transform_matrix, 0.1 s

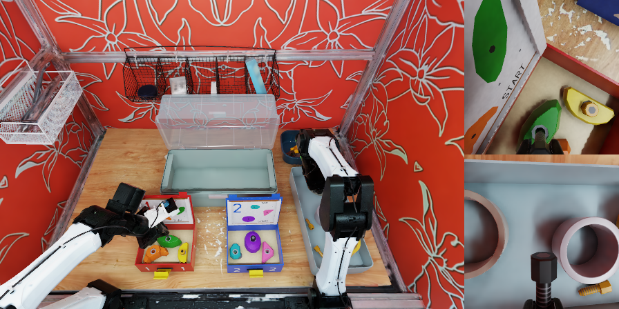R 351 -355 111, -11 -36 -93, -99 -4 13, 9. L 200 163 117, 25 -45 -86, -86 -50 2, 15. Camera -132 -56 877, 64 1 -76, 0 -100 -1
right matrix: 0.082 -0.991 -0.109 0.351 -0.933 -0.038 -0.357 -0.355 0.349 0.131 -0.928 0.111; gripper: 0.009
left matrix: 0.438 -0.865 0.246 0.200 -0.736 -0.502 -0.455 0.163 0.517 0.018 -0.856 0.117; gripper: 0.015

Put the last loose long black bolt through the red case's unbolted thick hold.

right matrix: 0.085 -0.990 -0.109 0.352 -0.934 -0.041 -0.355 -0.354 0.347 0.132 -0.928 0.109; gripper: 0.000
left matrix: 0.436 -0.865 0.247 0.200 -0.737 -0.501 -0.454 0.163 0.517 0.016 -0.856 0.118; gripper: 0.000
